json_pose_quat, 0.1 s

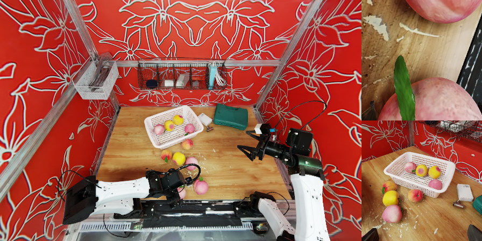R 212 -210 327, 60 74 -31, 78 -63 0, 88. L 78 87 36, 13 -37 -92, -94 -34 0, 98. Camera -132 74 869, 65 -1 -76, -1 -100 0
{"right": {"position": [0.212, -0.210, 0.327], "rotation": [0.252, -0.730, -0.347, -0.532], "gripper": 0.088}, "left": {"position": [0.078, 0.087, 0.036], "rotation": [0.116, 0.801, -0.564, 0.164], "gripper": 0.098}}

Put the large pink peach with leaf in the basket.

{"right": {"rotation": [0.253, -0.729, -0.347, -0.532]}, "left": {"position": [0.077, 0.085, 0.037], "rotation": [0.122, 0.795, -0.572, 0.162]}}
